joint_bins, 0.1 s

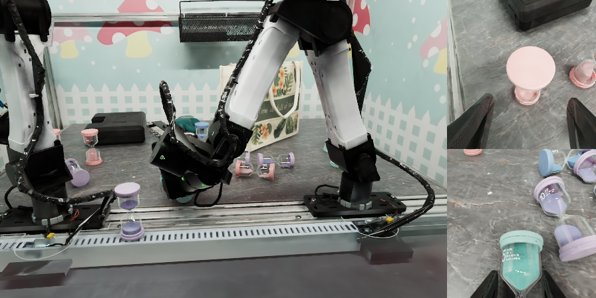R joints 95 111 48 5 54 52, 98 75 24, 77 39 -51, 46 -89 1, 38. L joints 54 86 36 -17 63 64, 276 436 90, 82 -36 -43, -40 -92 1, 63. Camera -560 28 346, 94 -9 -34, -9 -100 0

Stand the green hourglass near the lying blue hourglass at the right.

128 120 131 117 128 128 0 128 128 128 128 128 128 175
